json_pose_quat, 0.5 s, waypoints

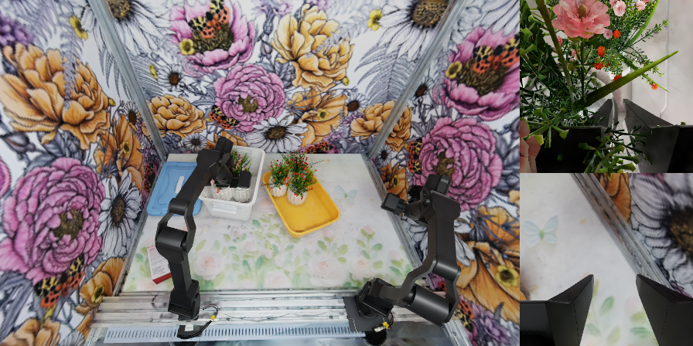R 260 -465 190, 42 -27 -87, -52 -85 1, 43. L 402 177 177, 30 -18 -94, -17 -98 14, 9. Camera -141 89 882, 65 -3 -76, -2 -100 2
{"right": {"position": [0.260, -0.465, 0.190], "rotation": [0.075, 0.930, -0.261, 0.247], "gripper": 0.043}, "left": {"position": [0.402, 0.177, 0.177], "rotation": [0.082, 0.981, -0.073, 0.160], "gripper": 0.009}}

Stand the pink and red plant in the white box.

{"right": {"position": [0.260, -0.466, 0.191], "rotation": [0.075, 0.929, -0.265, 0.247]}, "left": {"position": [0.409, 0.174, 0.089], "rotation": [0.080, 0.981, -0.074, 0.161], "gripper": 0.000}}
